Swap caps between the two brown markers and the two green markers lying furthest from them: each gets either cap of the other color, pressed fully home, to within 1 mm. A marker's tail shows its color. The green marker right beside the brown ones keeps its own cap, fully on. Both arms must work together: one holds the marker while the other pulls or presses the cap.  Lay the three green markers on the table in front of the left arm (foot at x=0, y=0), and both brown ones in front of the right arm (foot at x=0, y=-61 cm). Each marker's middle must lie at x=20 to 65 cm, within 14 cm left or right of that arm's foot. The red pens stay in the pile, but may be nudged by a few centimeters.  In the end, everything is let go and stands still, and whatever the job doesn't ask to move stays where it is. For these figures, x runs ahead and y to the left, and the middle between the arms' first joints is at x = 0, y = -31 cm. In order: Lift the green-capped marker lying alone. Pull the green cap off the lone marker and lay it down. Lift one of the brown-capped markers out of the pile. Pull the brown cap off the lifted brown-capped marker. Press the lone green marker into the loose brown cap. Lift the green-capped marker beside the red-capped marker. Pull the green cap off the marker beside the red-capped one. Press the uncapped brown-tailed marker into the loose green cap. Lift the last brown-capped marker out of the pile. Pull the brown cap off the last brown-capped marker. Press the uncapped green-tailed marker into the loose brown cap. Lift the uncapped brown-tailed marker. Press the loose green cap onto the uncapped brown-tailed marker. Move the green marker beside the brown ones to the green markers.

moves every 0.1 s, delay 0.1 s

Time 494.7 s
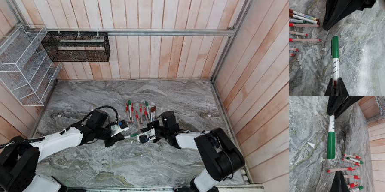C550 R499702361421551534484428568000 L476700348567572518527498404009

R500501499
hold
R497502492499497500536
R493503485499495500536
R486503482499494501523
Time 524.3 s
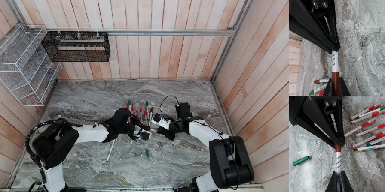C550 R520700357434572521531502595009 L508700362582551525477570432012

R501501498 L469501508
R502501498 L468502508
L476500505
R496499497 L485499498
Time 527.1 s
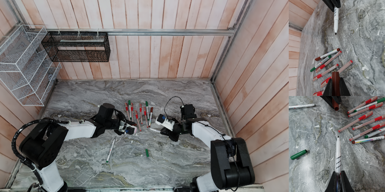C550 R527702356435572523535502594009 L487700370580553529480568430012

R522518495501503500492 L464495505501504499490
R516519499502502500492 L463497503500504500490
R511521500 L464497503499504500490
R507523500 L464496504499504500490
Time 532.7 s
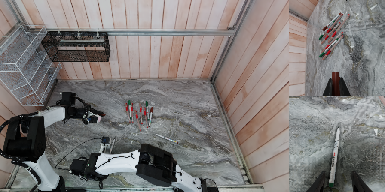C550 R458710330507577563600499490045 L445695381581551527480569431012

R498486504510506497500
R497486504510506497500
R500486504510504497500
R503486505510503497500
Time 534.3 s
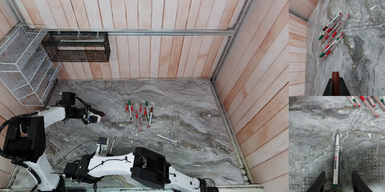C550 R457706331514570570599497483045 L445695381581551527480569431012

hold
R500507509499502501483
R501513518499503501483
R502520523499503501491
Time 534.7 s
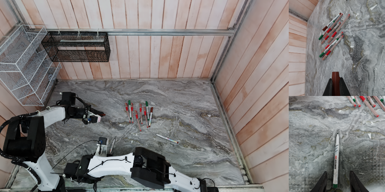C550 R457707331514570570599497483033 L445695381581551527480569431012

R503525525499503501500
R503526519
R502527512
R501524506
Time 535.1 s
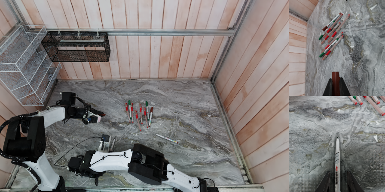C550 R458714337516570569598499479029 L445695381581551527480569431012

R501522504
R501516503
R502511503
R503508502
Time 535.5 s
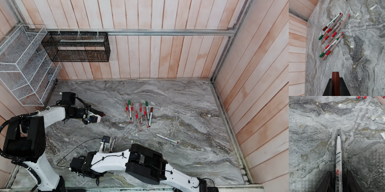C550 R457717338515570570598500479029 L445695381581551527480569431012

R504508502
R504508502498499498500
R505508502498499498500
R504506501498499498500
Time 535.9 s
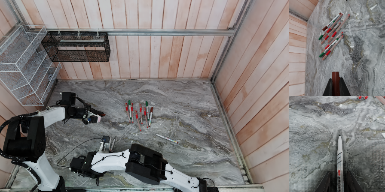C550 R457717338514569571598500480029 L445695381581551527480569431012

R504505498497500498500
R504505497495500498471
R504505497495500498471
R504505497495500498490
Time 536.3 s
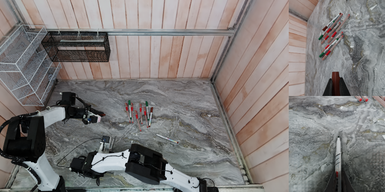C550 R457717339514568572598500481009 L445695381581551527480569431012

R504505497495500499492
R504505497495500499492
R504505497495500499492
R503495497496501499492
R504485497496501499492
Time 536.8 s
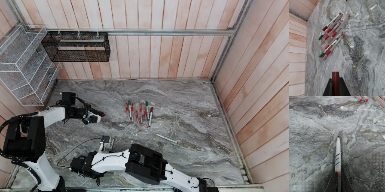C550 R457717339514569571598499481009 L445695381581551527480569431012

R503470497496501499492
R501456497
R497455499
R502446504503495505492
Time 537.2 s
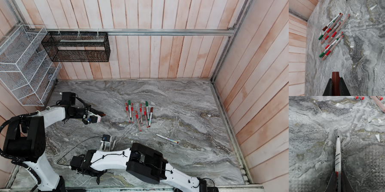C550 R459714337519573566598492480009 L445695381581551527480569431012

R508439509505490506492
R507444510506490506492
R506454514506486508492
R509469515506481508492
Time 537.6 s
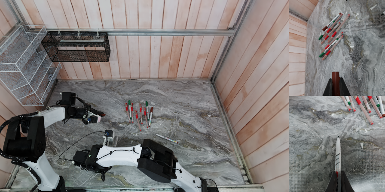C550 R465705338515574565599491488009 L445695381581551527480569431012

R518478516506477507492
R512473519506475510492
R504467521507474513492
R501465521507473514492
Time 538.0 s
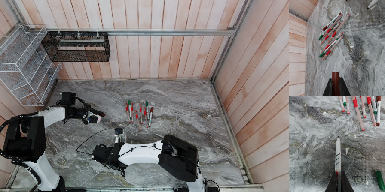C550 R479705340505577564599487508009 L445695381581551527480569431012

R502464521508472513492
R503463521508472512492
R504464520508471512492
R504466519508471512492
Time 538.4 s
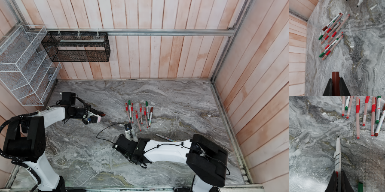C550 R490703343486579560594492532009 L445695381581551527480569431012

R506471518508470511492 L512501497500501500490
R506473518508470511492 L524502493
R504474517509471511492 L536503490500502499490
R502474516510472510492 L540499491
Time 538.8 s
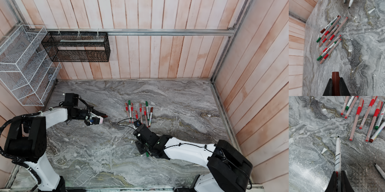C550 R500703347470581551584498553009 L450697379582552524478568430012

R496473514510475510492 L534493497503499499490
R498476515511477510492 L534489500505497499490
R501480516511477509492 L535487501505497498490
R503482515511479509492 L534487501505497498490
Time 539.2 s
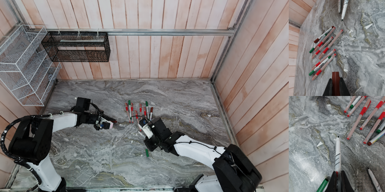C550 R507704349458580541572502569009 L463701373583553520475565428012

R503480516511478509492 L536487501505497498490
R504479516511477508492 L537487501506496498490
R505480516511478507492 L535489501505496498490
R507483515510477506492 L536489501505496497490
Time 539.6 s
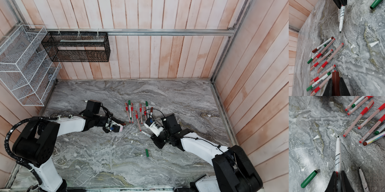C550 R514705351447578534560506580009 L476701369583553518474565429012

R508481516510476506492 L535490503505496497490
R506478517511478506492 L530492503504496497490
R502478515511481505492 L526496503503496498490
R499480511510483504492 L522497505503496498490
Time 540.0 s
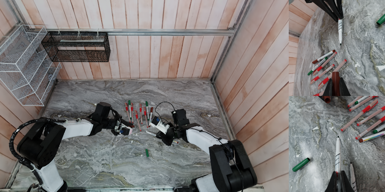C550 R520705354440576524546508589009 L487700366583552519474567430012

R498481511509486503492 L520496506504496498490
R499482512508489503492 L518494507504496498490
R497483512508493503492 L515492508504496498490
R495484511507495503492 L513491509505497498490
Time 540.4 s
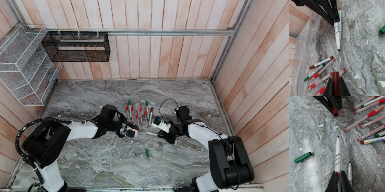C550 R522704354436575518534507594009 L493703363583553519474565429012

R494484511507497503492 L512490510505497497490
R494484513507498503492 L513490510505497497490
R495484514507498502492 L514488510505498497490
R495484514507499502492 L514488510505498497490
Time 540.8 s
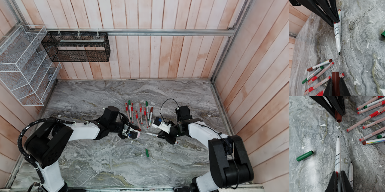C550 R521704353435574516532507595009 L495704363582554519474565428012

R495487512506499502492 L512486511506498497490
R497492507504500501492 L509485513506498496490
R498495505503500501492 L507484513506498496490
R499496504 L507485513506498496490
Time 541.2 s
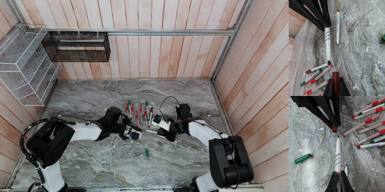C550 R521701356434573519531504595009 L497704362582554519474565428012

R499497504 L506485513506498496490
R499497502 L506485513506498496490
R500498501 L506487511505498497490
L504491508503499498490
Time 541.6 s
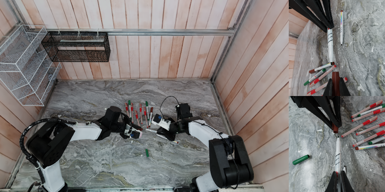C550 R521701357434572520531502595009 L497702364583552522476567430012

L502496504
hold
hold
hold
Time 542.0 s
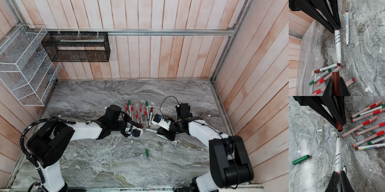C550 R520701357434572520531502595009 L498700365583550523478569431012

L501502498499500499490
L502504497499500498490
L502506496499500497490
L502508494499500496490
L501508493498500497490
